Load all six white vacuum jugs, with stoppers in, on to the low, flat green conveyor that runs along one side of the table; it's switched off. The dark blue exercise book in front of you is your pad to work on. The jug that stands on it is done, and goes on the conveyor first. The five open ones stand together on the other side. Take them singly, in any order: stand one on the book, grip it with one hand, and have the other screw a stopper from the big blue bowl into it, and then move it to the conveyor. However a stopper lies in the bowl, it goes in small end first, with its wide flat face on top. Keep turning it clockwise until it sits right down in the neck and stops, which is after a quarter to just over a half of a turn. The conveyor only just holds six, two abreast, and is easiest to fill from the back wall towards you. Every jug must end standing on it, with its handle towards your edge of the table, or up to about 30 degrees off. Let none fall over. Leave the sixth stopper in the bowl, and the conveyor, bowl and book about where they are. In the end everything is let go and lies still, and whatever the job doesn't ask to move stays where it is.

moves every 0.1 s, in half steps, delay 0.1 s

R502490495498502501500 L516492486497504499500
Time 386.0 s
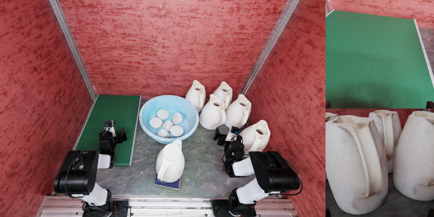C547 R598682376515512598599503484090 L434692379492533594599491512090

R505482491494504501500 L529482472496508500500
R508466483490508502500 L548470455495512498500
R513458481488512503500 L557464446495516498500
R515464480482514504500 L559474441490516498500
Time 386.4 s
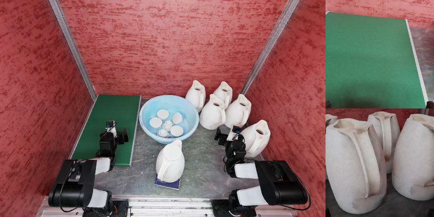C547 R598676373517512598598503483090 L440686374498531595599491505090

R518474477476514504500 L557486437484516498500
R520482471469516505500 L557494435481514497500
R520482467469516505500 L553498433479512498500
R528480459468518506500 L551498432479512498500
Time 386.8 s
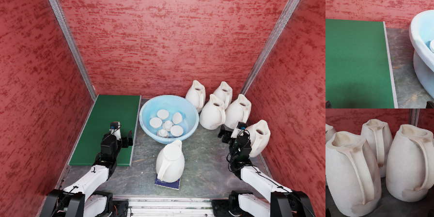C547 R600667370522519596597504477090 L451679365509533594599490494090

R533480450466518506500 L546496431482512499500
R538478444466520506500 L543488435484512498500
R548484435466520506500 L541480436487512499500
R555494427464522507500 L541470436487512499500
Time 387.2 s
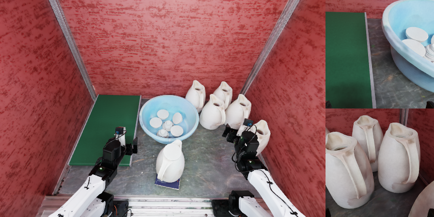C547 R604659364528530591595503470090 L461677354520538590598488483090

R555502423464522507500 L540464436488512499500
R550512425465518511500 L536464434490512498500
R547518429467516515500 L533468431490512498500
R546524431468516516500 L530470430488512499500
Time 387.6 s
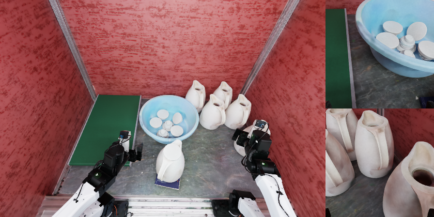C547 R615659353538544581590501457090 L470671343532541586595486472090

R538532444471512517478 L529466432490512498500
R531536456473508518478 L527466433490514498500
R528540465476506519488 L526466431489514496500
R518530481483502516500 L529466432491514495500
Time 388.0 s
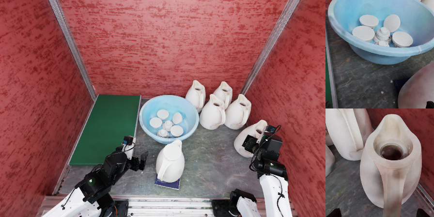C547 R623665344541559570585502448069 L478666331544544578590483459090

R510522493488498512500 L532466433491514495500
R504512500494496507500 L531468436492514497500
L533474442494512496477
R501490502 L537480446495510498477
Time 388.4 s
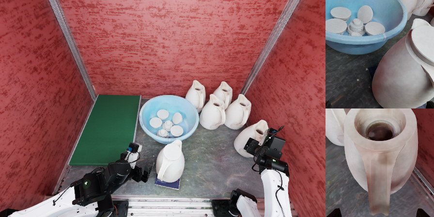C547 R625670343538567564585503447069 L487662319557546568581479446080

R499488503 L542488451495508498488
R501488502 L524486474
R501488502 L521488482500496496500
R501488502 L520488487502496495500
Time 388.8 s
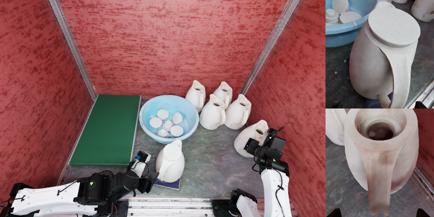C547 R624670343537567565585504447069 L493664310562550561577479439068

R503488501 L527490482502500495500
R503488501 L526490484501500493500
R503488501 L522486490500496491500
R501490502 L519484494502496490500
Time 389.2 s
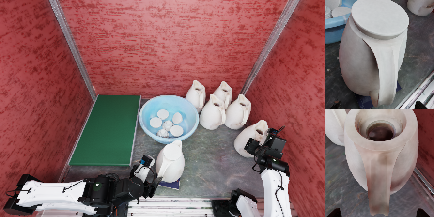C547 R625670343537566565585504448069 L498666306564551558574480436068

R500494500 L517486495501496493500
L514488498503496492500
L513488499503496492500
L513490499503496492500
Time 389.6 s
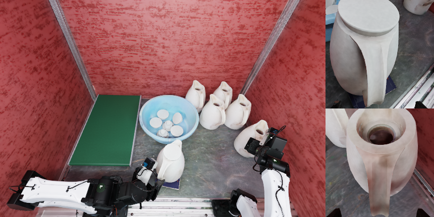C547 R625669343537565566585504448069 L500666304565551557573479435068

L512494497502496495500
L509496500503496497500
L503494503503494497500
L501490506502494495500
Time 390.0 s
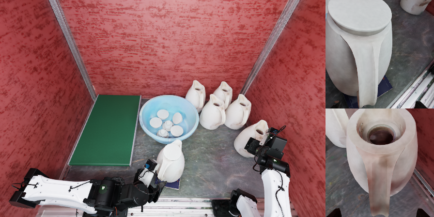C547 R625669343537565566585504448069 L502667303565551556573479435068

L501490506502494495500
L499490507502494495500
L499492507503494497500
L499492507503496497500
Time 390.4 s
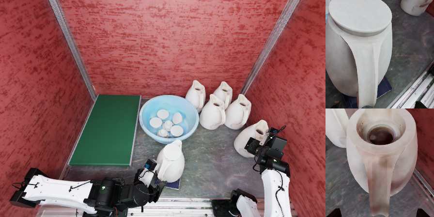C547 R625669343537565566585504448069 L502666303565550557573478436068

L500494504
L501496502
hold
hold
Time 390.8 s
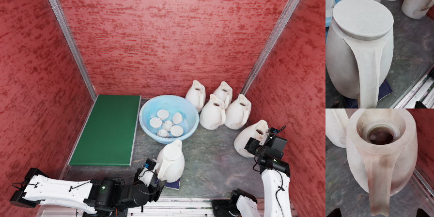C547 R625669343537565566585504448069 L502666304565548559574478436068

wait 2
R502510505495500504500 L502510505501498506500
R507520510492502506500 L505518511500494511500
R511538519483502510500 L511534524501490522500
R515550524478502514500 L514538531501486526500
R512546521482502513500 L513526529500486520500
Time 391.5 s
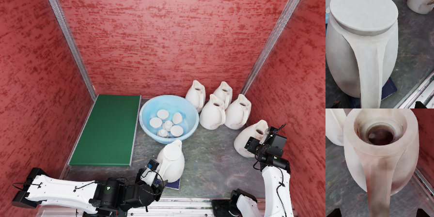C547 R626673346535571561585503447069 L503672306557555561578487439068

R510538517484502509500 L515510524499490513500
R506524515490502507500 L514502522500490509500
R509522516490502507500 L515498524501490506500
R506522513492502506500 L513500518501492506500
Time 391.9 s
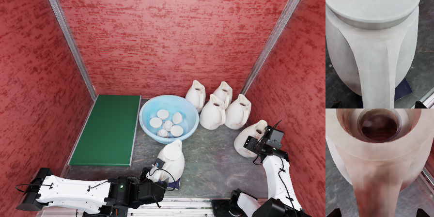C547 R628678348532578554585502447069 L505676310548560564582495443068

R504522509492502506500 L510498517500494504500
R506520508494502505500 L510496517500494504500
R507520510494502505500 L512496517500494504500
R504520509494502505500 L510496513500494504500
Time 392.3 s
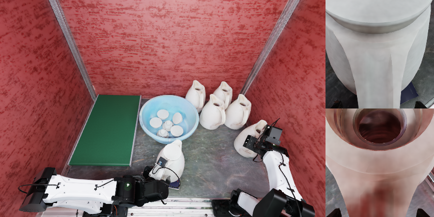C547 R629681350530581551584502446069 L505678312543562565584498446068

R503516507494502505500 L509496511
R503512507495502504500 L508494512501496502500
R502510505 L505494511
R501512502 L506492508
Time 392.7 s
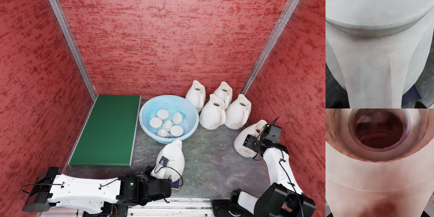C547 R629682351530582549584502446069 L506679313541563566585500447068

R500512500 L505488506
R500510500 L505488506
R500510500 L505488506
R500510500 L505488506
R500508500499502503460 L502492505500498500460
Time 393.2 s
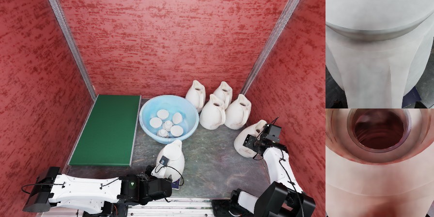C547 R629683351529583548584502446069 L507678313541563566585499448068

R500504500499502503460 L499496503501498502460
R500502500500500500460 L498500501499500503460
R500502500500500500470 L497502499499500503470
R500502500500500500476 L499502498499500503476
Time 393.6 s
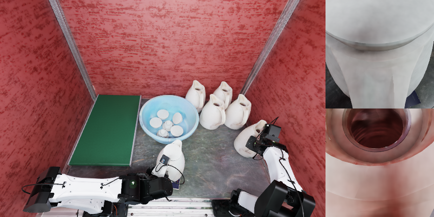C547 R629683351529583548584502445024 L507678314541562567586499448024

R500502500500500500476 L499502498499500503476
R500502500500500500476 L497502499499500503476
R500500500 L497502499
L497502499
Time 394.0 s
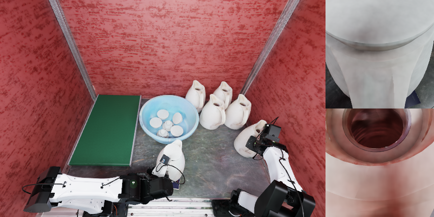C547 R629683351529583548584502445024 L507677314540563567586500449024

R500502500 L497502499
R500502500 L497502499
R499502498
R500500500
R500502500
R500500500
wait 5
R503484507505500498490 L503484503503500497490
R508468514510500493490 L508466508507498490490
R512428521516500491490 L509424509509496485490
R515386528523500488490 L511384510511494480490
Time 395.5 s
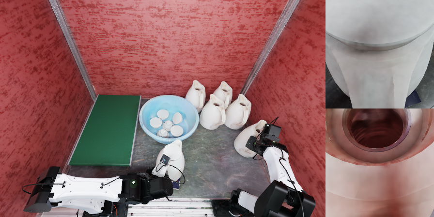C547 R629683351529583547584502445024 L506677313539564566586501448024

R509356520523500488490 L508346503511494475490
R503338512525500487490 L506324499512494473490
R484360489525500487490 L494334501514496472490
R468390468521500488490 L481352506515494474490
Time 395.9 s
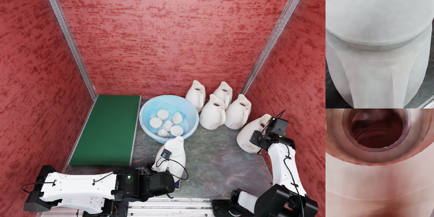C547 R630667352531580551584503445024 L507657312543563565584498447024

R458414455519500489490 L474372511514494476490
R452430451517498488490 L471376517514494478490
R450438452518500487490 L470374520515496476490
R452444451520500487490 L468372521515496474490
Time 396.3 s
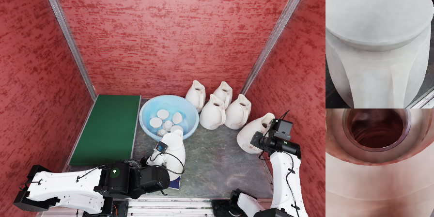C547 R621660343530578555585504447024 L503644311545561566584497446024

R450464452517500490490 L460376529513494475490
R450482452513500494490 L454382534512494477490
R450492457509500496490 L453392536511494480490
R454490466508498499490 L451404543511492480490
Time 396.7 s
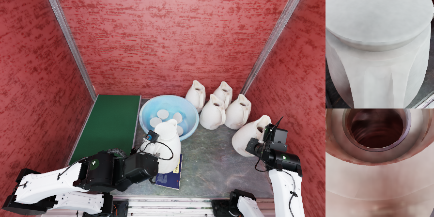C547 R609659334527576558588505452024 L494631316544558568585496448024

R460486474510498498490 L456412553512490482490
R469482483510502498490 L463420554512490482490
R468480488512500497490 L468422560513488481490
R468480492512500497490 L475424566517488479490
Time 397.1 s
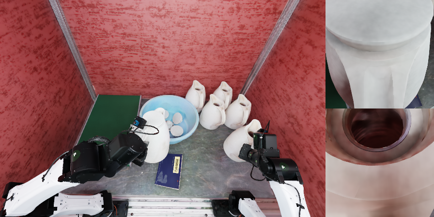C547 R599661330520579558591506460024 L484625324536559572590497457024

R479474496514502496490 L486430563517490479490
R480470500515502495490 L491430568522492479490
R479466503515502495490 L494424575525492478490
R480462504517504495490 L492420576527492477490
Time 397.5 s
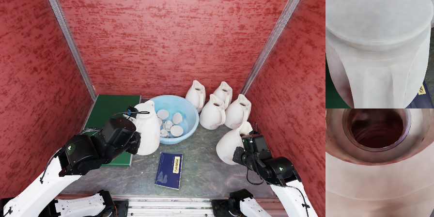C547 R592663327515580557594506467024 L476626333526563573594500467024

R476458506521502497490 L491412583532492475490
R477456508521502497490 L491406587535492476490
R478454510521502497490 L489404593538492477490
R474454510521502497490 L487404598541492479490
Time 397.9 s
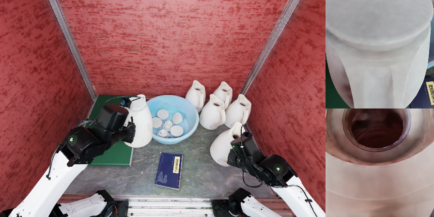C547 R584662326510581558597506475024 L468625343518564575597500477024

R471456509521502497490 L486404601542494481490
R468458508521502497490 L481402600545494482490
R467458504521502497490 L480400603545496484490
R466458502523502497490 L478398604546496486490
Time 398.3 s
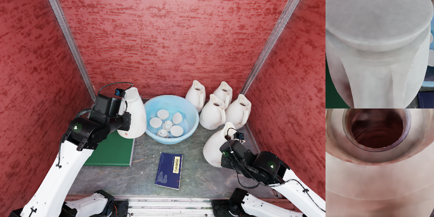C547 R574662324505582557598506482024 L461626355511564576599500485024

R466460502523502498490 L476396605547498488490
R462462499523502498490 L475396605548498490490
R459462496523502497490 L473398606548500490490
R454460494523500497490 L472400604549500491490
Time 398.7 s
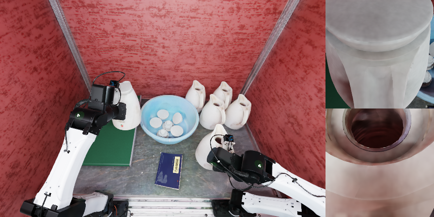C547 R564662320502583556599504490024 L453626367507564577600500492024

R450460491523500498490 L469400608548500494490
R448462490525500498490 L466400607548500494490
R448462490525500498490 L466400607549500496490
R446462491525500498490 L464402606549500498490
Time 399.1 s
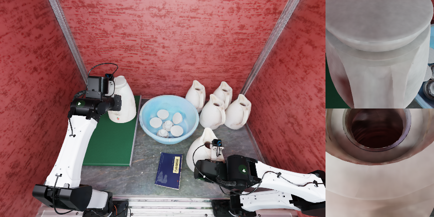C547 R551663314500583556600503496024 L445627379503564577600499497024

R444462492526498499490 L464404606549502498490
R445462494526496499490 L463404604549502498490
R443466495526496499490 L459406606548502500490
R438468495523496498490 L459408606548500500490
